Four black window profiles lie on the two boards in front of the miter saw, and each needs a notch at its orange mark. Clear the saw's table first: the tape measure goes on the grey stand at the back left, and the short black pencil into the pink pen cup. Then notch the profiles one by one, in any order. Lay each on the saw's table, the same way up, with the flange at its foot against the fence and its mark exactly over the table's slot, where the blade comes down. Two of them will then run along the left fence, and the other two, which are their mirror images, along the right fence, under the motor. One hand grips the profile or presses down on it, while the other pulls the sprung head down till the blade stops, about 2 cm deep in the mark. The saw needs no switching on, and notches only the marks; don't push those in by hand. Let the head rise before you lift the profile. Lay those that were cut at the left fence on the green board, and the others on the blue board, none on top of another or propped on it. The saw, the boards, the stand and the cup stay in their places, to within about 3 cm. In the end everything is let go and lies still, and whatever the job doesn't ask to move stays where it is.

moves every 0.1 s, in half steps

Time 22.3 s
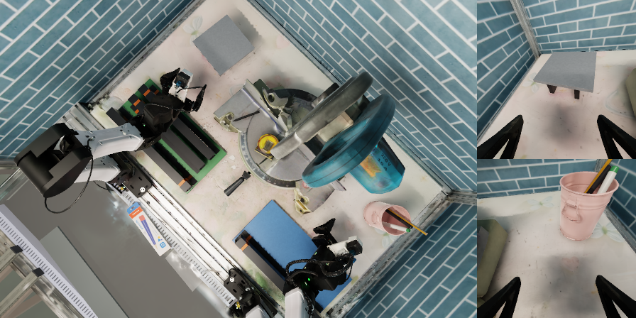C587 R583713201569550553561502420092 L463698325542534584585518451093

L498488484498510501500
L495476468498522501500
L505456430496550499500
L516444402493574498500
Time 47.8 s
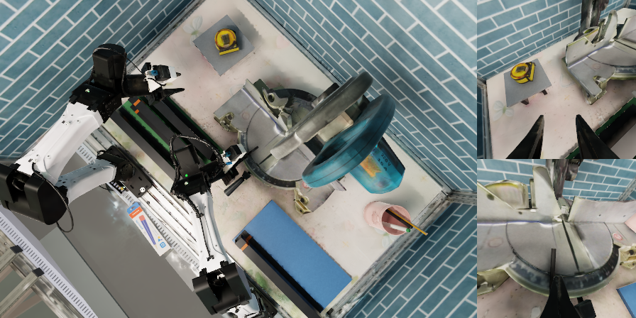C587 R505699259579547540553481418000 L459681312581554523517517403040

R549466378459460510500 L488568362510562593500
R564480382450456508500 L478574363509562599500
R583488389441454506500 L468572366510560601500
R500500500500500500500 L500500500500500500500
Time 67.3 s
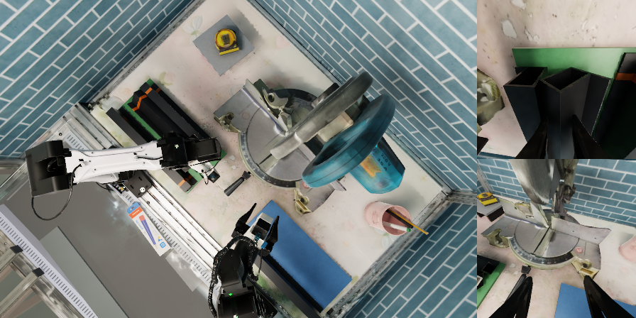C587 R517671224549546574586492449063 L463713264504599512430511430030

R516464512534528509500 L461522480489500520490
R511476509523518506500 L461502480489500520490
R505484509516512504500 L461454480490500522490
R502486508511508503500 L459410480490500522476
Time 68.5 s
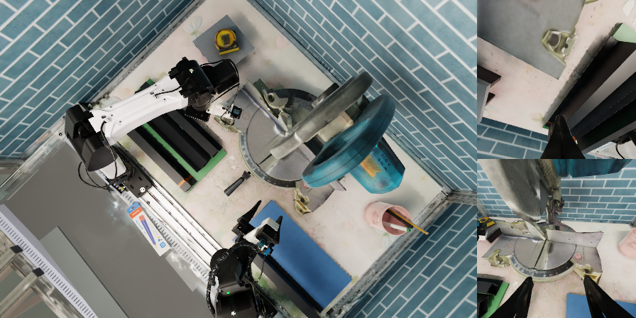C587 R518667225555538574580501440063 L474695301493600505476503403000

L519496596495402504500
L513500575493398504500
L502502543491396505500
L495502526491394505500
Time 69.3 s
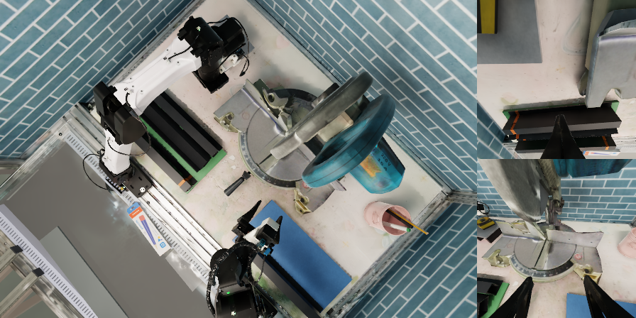C587 R518667225555538574580501440063 L479694318495600496567500426000

L495504504495386504500
L497504503495386504500
L499504504495386504500
L502504506495386504500
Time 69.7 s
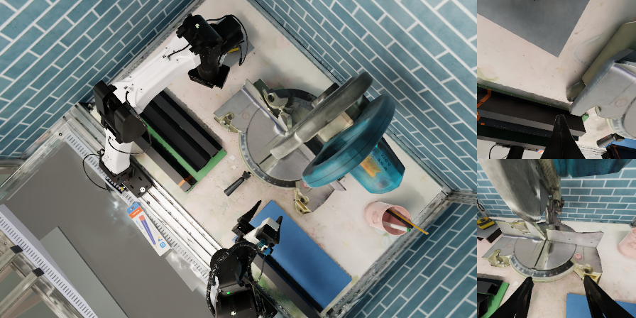C587 R518667225555538574580501440063 L479694318498600492595500469000

L504504507497386503500
L507502510499386502500
L514506513499386502500
L520508513499388502500
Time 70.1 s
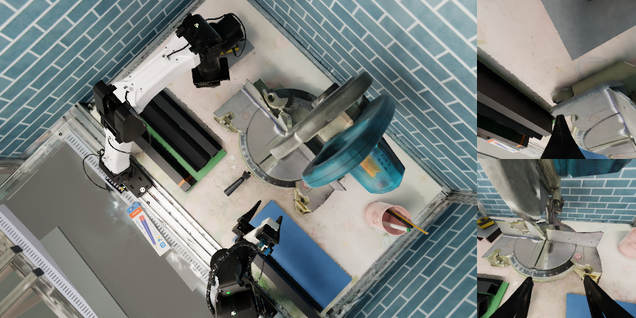C587 R518667225555538574580501440063 L481694319502600490598500520000

L526514511499402502500
L533520514499414502500
L533524514499432502500
L534524511499446502500
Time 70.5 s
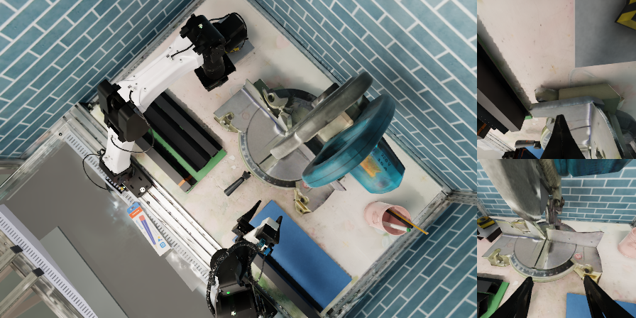C587 R518667225555538574580501440063 L484696320506599491583500556000

L521518507501462502500
L510510507501476502500
L502508508501486504500
L498508507501490504500
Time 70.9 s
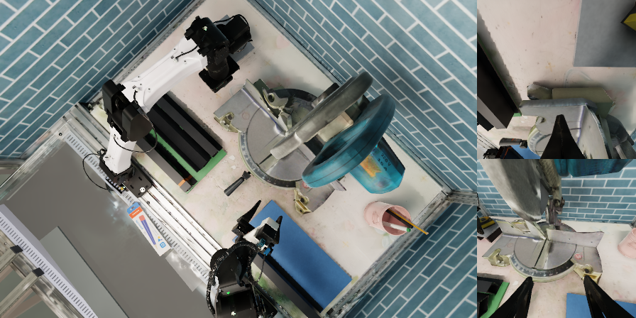C587 R518667225555538574580501440063 L486697320507599492576500564000

L498508507501494504500
L497508505501496504500
L497508505
L497506503
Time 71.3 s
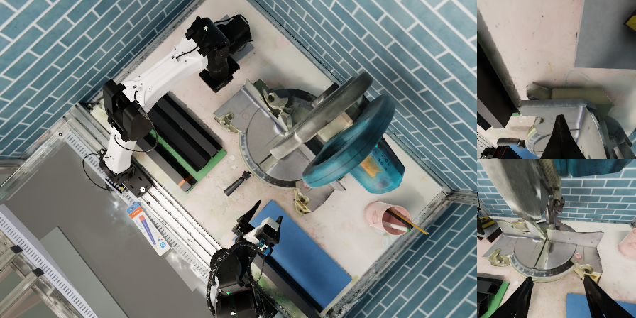C587 R518667225555538574580501440063 L486698320507599492575500566000

L497504503
L497500503
hold
hold
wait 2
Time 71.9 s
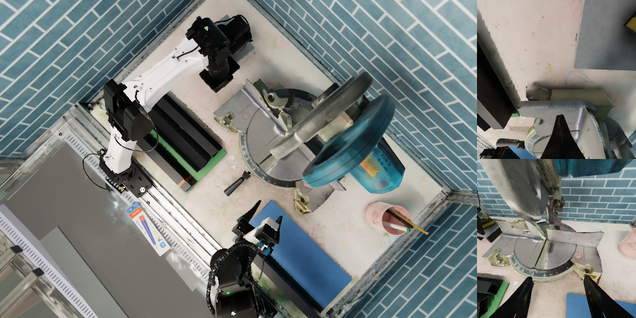C587 R518667225555538574580501440063 L486698321506599492575500566000

hold
hold
hold
L489500491498514501500
L481500483498528501500
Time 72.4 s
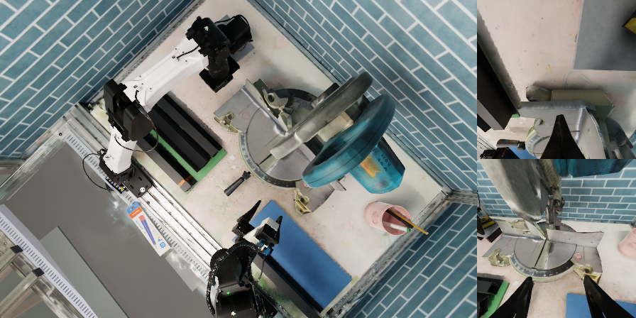C587 R518667225555538574580501440063 L486698320506599492576501565000

L457502458499566502500
L439494440502600499500
L434474429504628493500
L442462427508644485500
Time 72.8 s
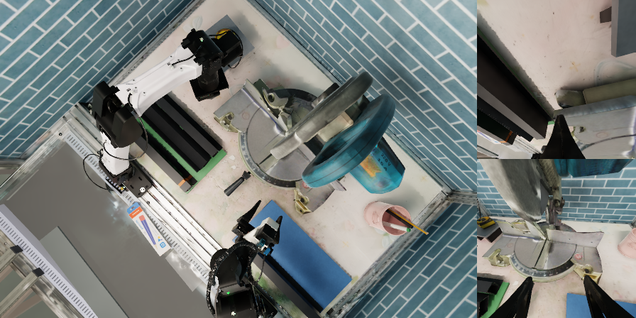C587 R518667225555538574580501440063 L476702311496599486596508526000

L450466425508654483500
L450478421505658488500
L454486419503658489500
L456490419504658491500
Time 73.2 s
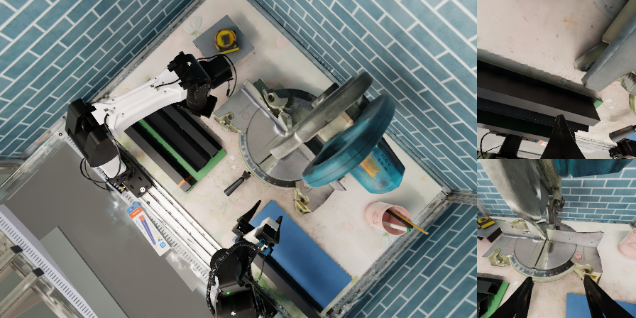C587 R518667225555538574580501440063 L468700296490599489589503454000

L459488416503658489500
L461486415502658487500
L465488412502658487500
L466490410502658487500
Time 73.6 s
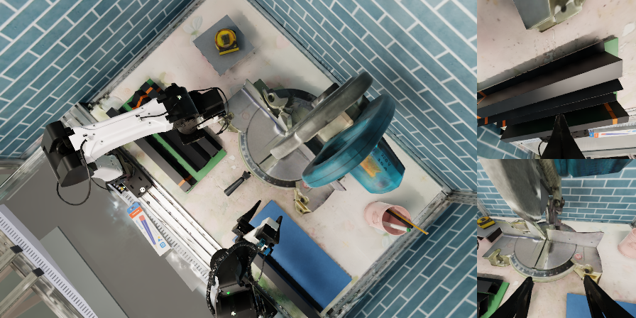C587 R518667225555538574580501440063 L461699279488599496531500405000

L470496411501656487500
L471502413501654489500
L476524430499636490500
L478544446500620492500
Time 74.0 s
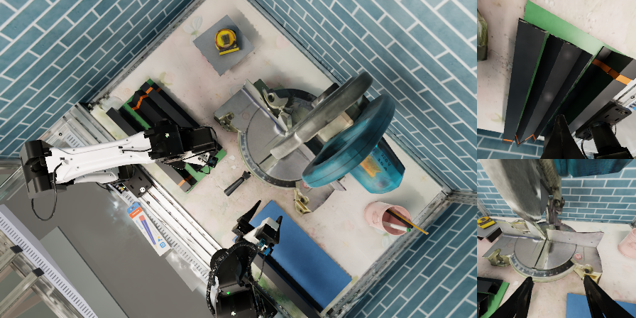C587 R518667225555538574580501440063 L455700263490599503459499409000

L487554468498590492500
L497552482499568490500
L510532493499542488500
L515512496500526485500
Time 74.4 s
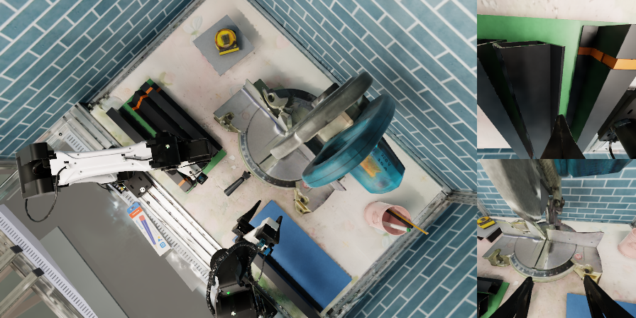C587 R518667225555538574580501440063 L451708261489599506433497426000

L515500496500514485500
L509498495499510488500
L504498493497506490500
L502500493498506492500
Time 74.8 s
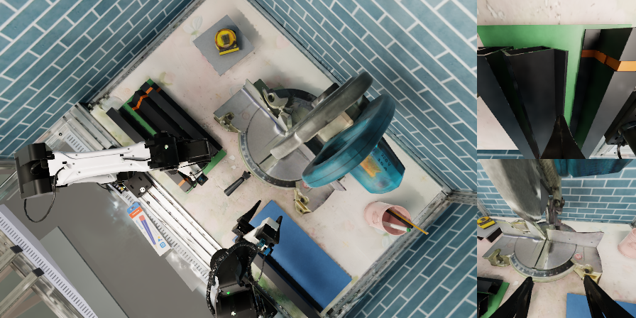C587 R518667225555538574580501440063 L452708261493600507430500428000

L502500493496504495500
L502500493
L502500493
L500500494
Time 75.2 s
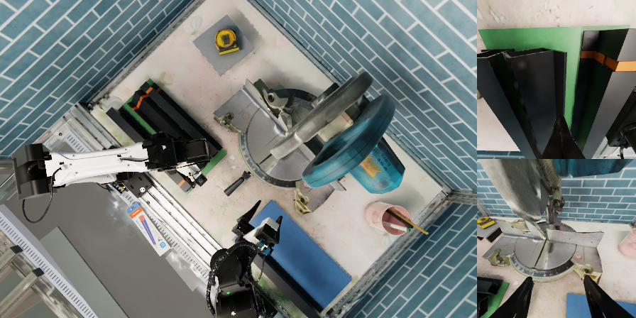C587 R518667225555538574580501440063 L453708261495600507429501429000

L501500496
hold
hold
hold
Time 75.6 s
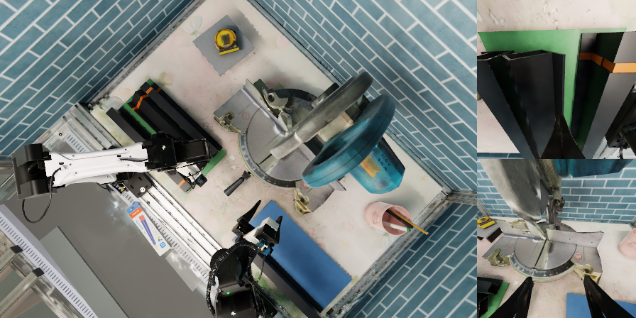C587 R518667225555538574580501440063 L453708260495600506429501430000

hold
L500512500
L500524500
L498536501
L500542500
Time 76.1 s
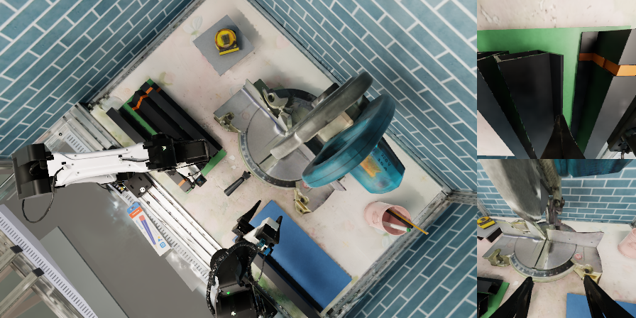C587 R518667225555538574580501440063 L452711260495600506429501429000

L501538498
L503530497
L501524496
L498522494
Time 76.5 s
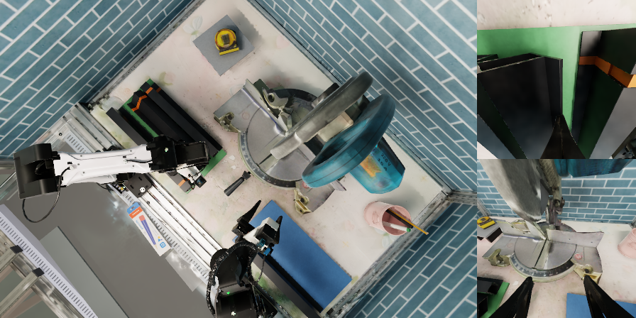C587 R518667225555538574580501440063 L451715259495600506428501430000

L496522493
L496518493
L496516493
L494514493
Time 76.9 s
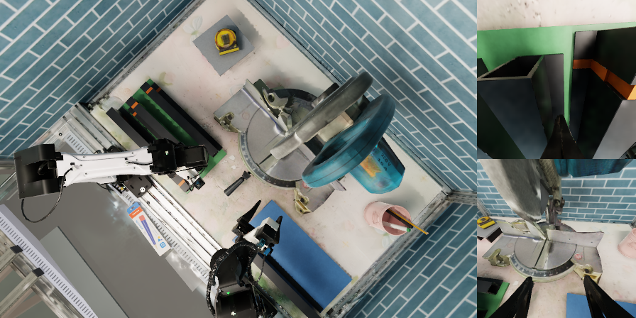C587 R518667225555538574580501440063 L450718258495600505428500431000

L493512491
L491510490
L496490495501494498500
L499474498501494498500
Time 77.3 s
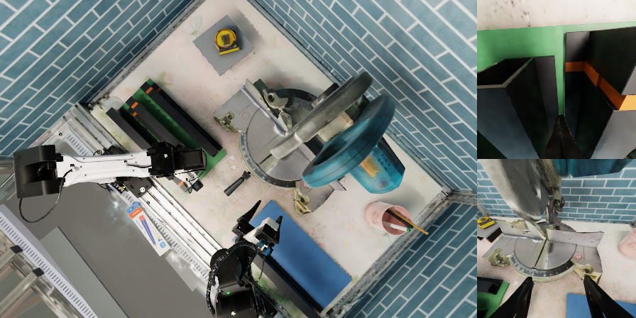C587 R518667225555538574580501440063 L448719256495600505428500431000

L500452500
L500436500
L507430502501496502540
L505432505501496504540
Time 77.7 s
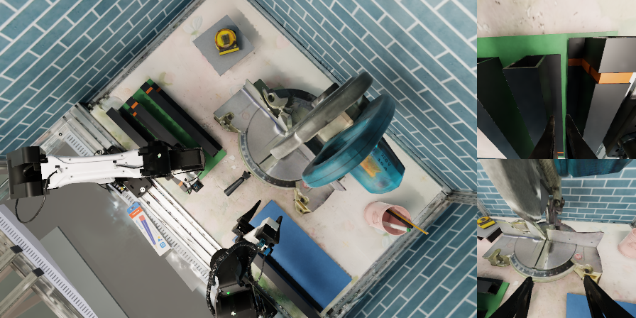C587 R518667225555538574580501440063 L451710256498600506428503431027

L513450511500496506540
L523466516500496506519
L528482519500496508511
L529490521500496506500
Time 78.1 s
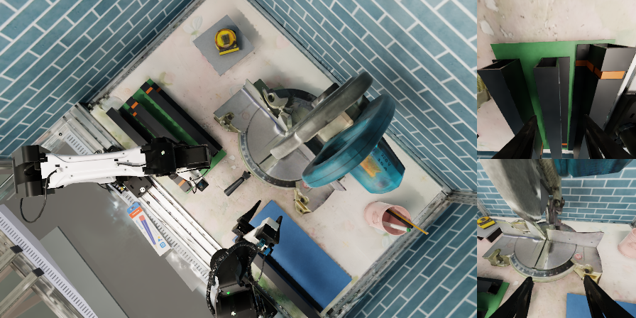C587 R518667225555538574580501440063 L455705258497600506429502430058

L519492515
L509492510
L502494506
L500496506
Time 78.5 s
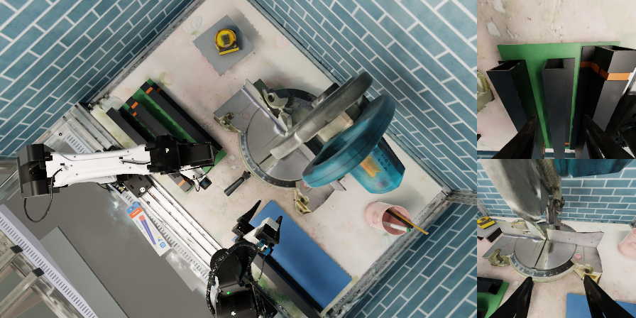C587 R518667225555538574580501440063 L457705259497600506429502430058

L502496506
L502496506
L502498506
L499500504
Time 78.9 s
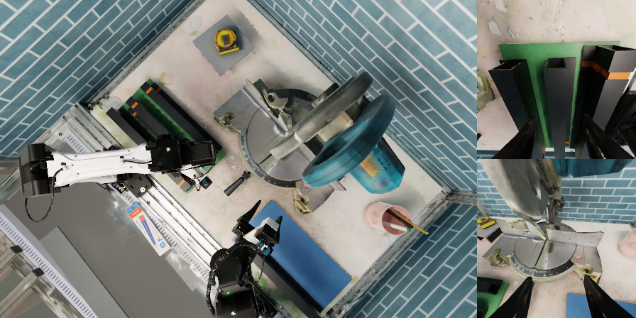C587 R518667225555538574580501440063 L457704259496600506429501429058

hold
hold
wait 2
L502518501
L503536503
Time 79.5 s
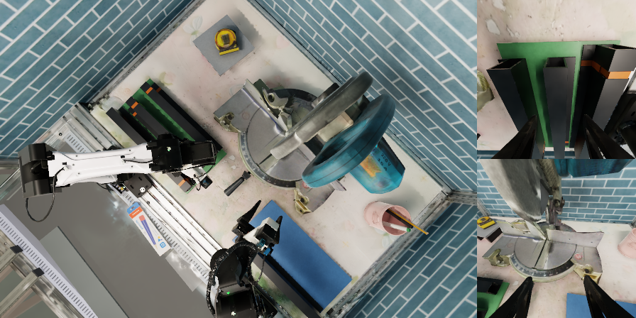C587 R518667225555538574580501440063 L457705259496600505429501429058

L503562503502498499500
L501582504
L505574503
L511558503
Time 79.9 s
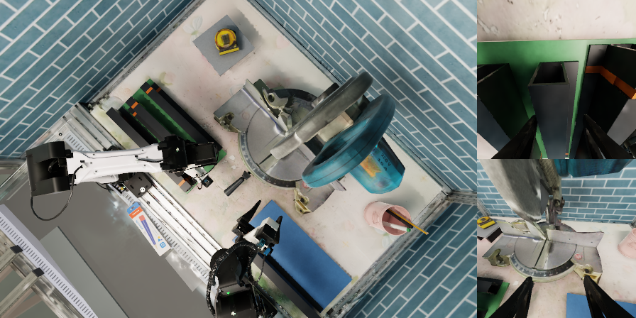C587 R518667225555538574580501440063 L456715259492600505429498429058

L514532504502498493460
L510518506502498493460
L505512503503498497461
L502510501501498498471
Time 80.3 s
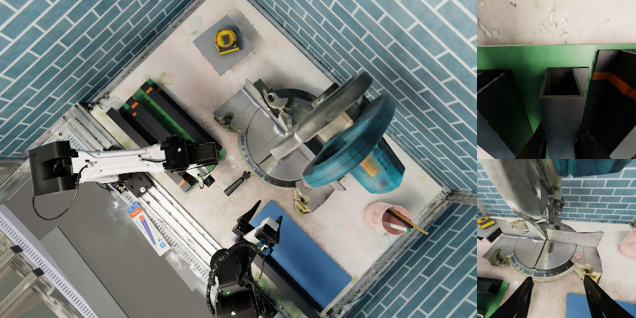C587 R518667225555538574580501440063 L457717259494600505429500429030

L502510501501498498471
L502512501501498498471
L501492502
L499474502
L499424502502498501490
L501376502
L510360541504484501490
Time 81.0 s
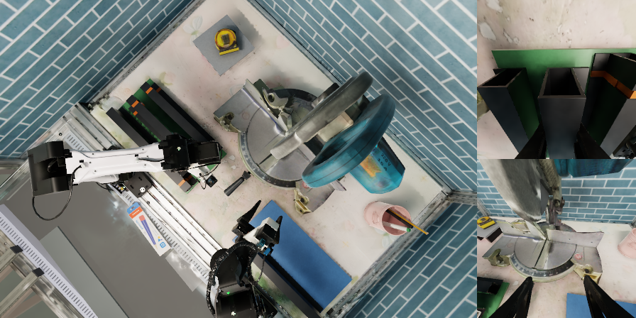C587 R518667225555538574580501440063 L461708260498600505430502428030

L505374576505472505490
L500426616502456514490
L501466635499450519490
L509490643499440517490
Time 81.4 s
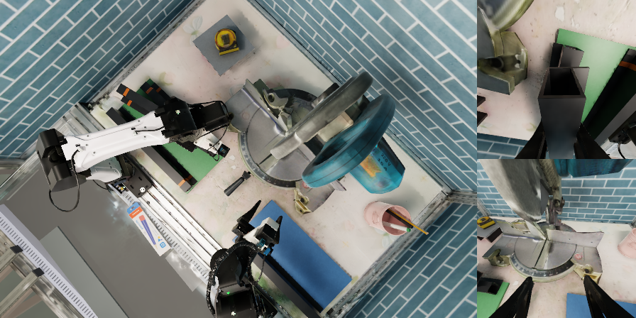C587 R518667225555538574580501440063 L468697280497600504451502413030

L520488644499434513490
L526480636500422508490
L526476628500414506490
L515480598498408507490
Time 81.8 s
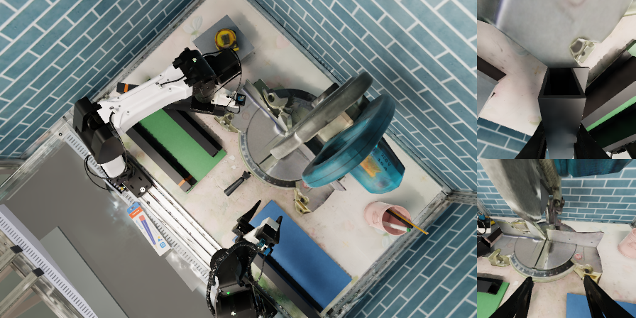C587 R518667225555538574580501440063 L477698307496600503489503401030

L504480572494404508490
L493482535493400510490
L490480515490398509490
L485482498490394509490
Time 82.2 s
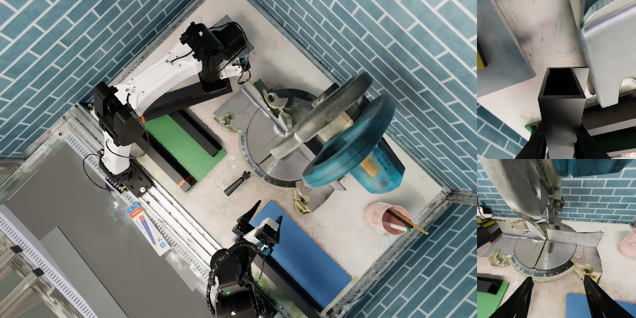C587 R518667225555538574580501440063 L480698319495600501536503407030

L485480490490394507490
L484482486490392507490
L485482485489392505490
L489482482489390505490
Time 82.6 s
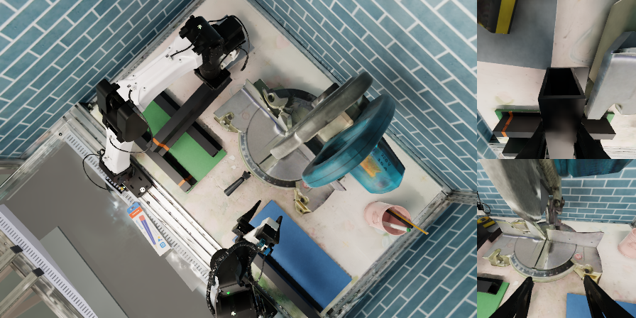C587 R518667225555538574580501440063 L480697321496600497577501436030

L491482482490390503490
L495482481490390503490
L498484480490390501490
L503482480490390501490
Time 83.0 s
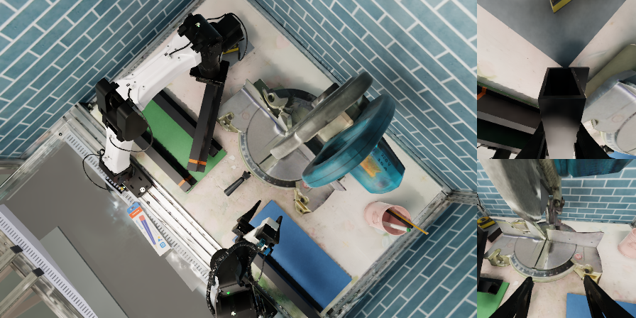C587 R518667225555538574580501440063 L479697322498600494599501483030

L506482484491388498490
L514486484491390498490
L521488486493390498490
L529492485493404498490
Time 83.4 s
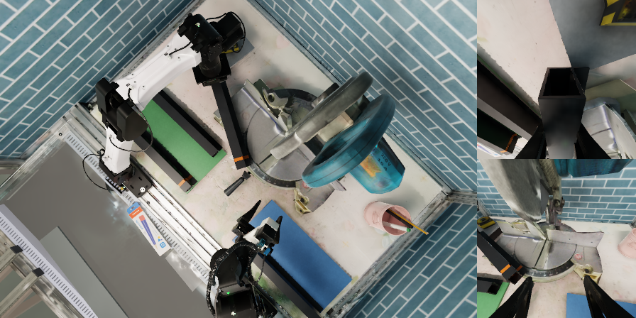C587 R518667225555538574580501440063 L480697323501600494594501534030

L535498486493418496490
L539502485493436496490
L541502484493450496490
L533492484495468495490
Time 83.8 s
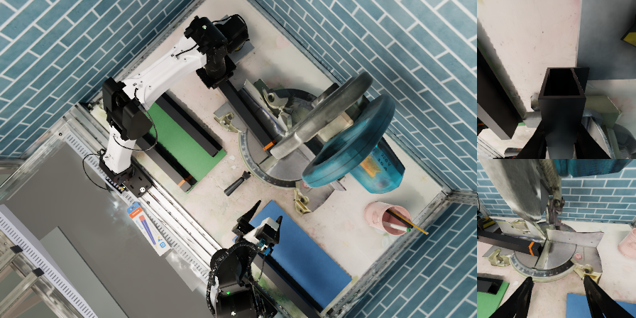C587 R518667225555538574580501440063 L484700323503600494579502562030

L523486485496482495490
L513482488496490495490
L509482487497494497490
L509482487
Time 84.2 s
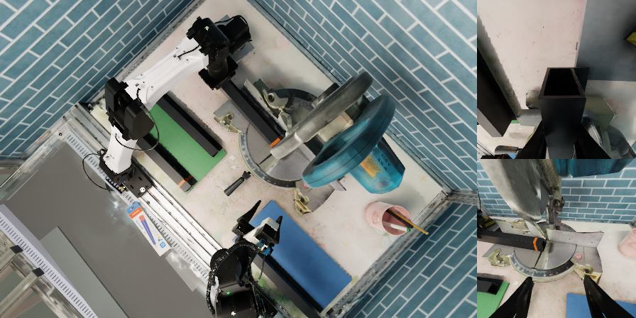C587 R518667225555538574580501440063 L485700323504600494575501566030

L509482487
L506484486
L502492485
L499496488
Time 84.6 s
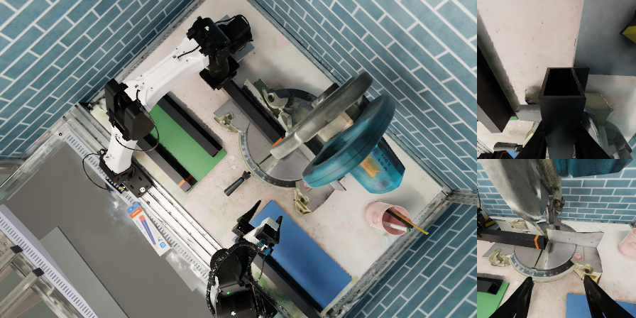C587 R518667225555538574580501440063 L486699322505600494574501567030

L498496492
L499496498
hold
hold
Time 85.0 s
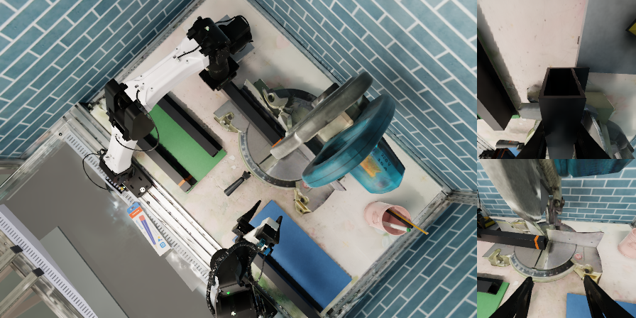C587 R518667225555538574580501440063 L486698321505600492574502567030

hold
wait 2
R502480506501502498500 L511504501
R506458513501504498500 L520510503
R515408529507512494500 L525516501
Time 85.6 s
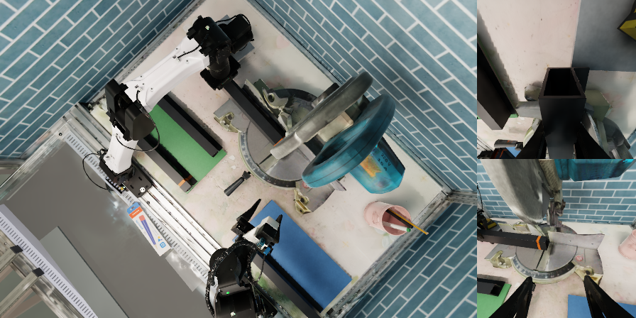C587 R518663227555537575580502440063 L487697321506600494575500567030

R522372540507520490500 L525524499
R531348543509526487500 L515528496
R537346542506528484500 L512524497499498504490
R539354537503530482500 L506516498
